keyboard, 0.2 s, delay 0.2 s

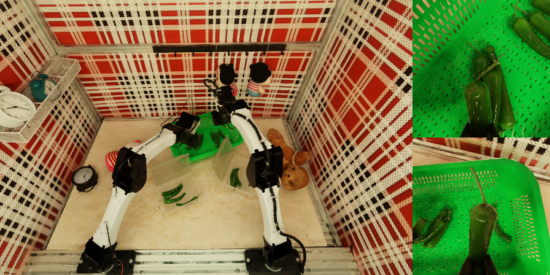R 59 685 681, -16 81 56, 96 0 27, 12. L -77 814 661, 24 83 50, 89 2 -46, 13. Camera 877, -1 77 64, 100 1 0

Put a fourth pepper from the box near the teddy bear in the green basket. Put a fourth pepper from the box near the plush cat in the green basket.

R> a5 f47 w15 k1 x3 L> a1 r5 s2 z23
